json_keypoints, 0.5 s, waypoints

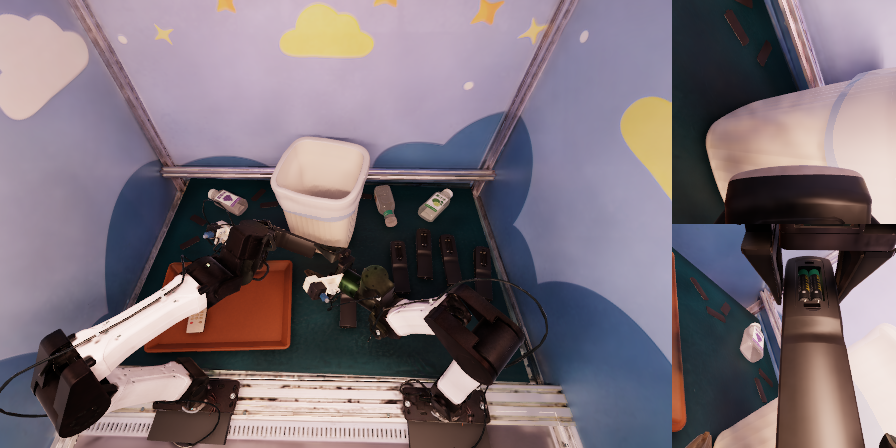R 289 23 203, 55 83 2, 45 -32 83, 77. L 345 160 244, 88 -1 -47, 44 -35 83, 49. Camera -123 -55 895, 61 3 -79, 4 -100 -1
{"right": {"points": [223.1, -77.1, 201.4, 267.3, 38.4, 162.7, 311.6, 7.4, 243.9]}, "left": {"points": [239.4, 161.0, 300.8, 360.4, 147.6, 272.6, 329.8, 171.7, 215.1]}}

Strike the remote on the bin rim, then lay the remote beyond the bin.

{"right": {"points": [261.9, -49.2, 201.6, 308.0, 66.3, 172.0, 345.5, 36.8, 245.7]}, "left": {"points": [239.6, 162.6, 300.1, 351.1, 156.5, 253.9, 339.0, 166.1, 231.5]}}
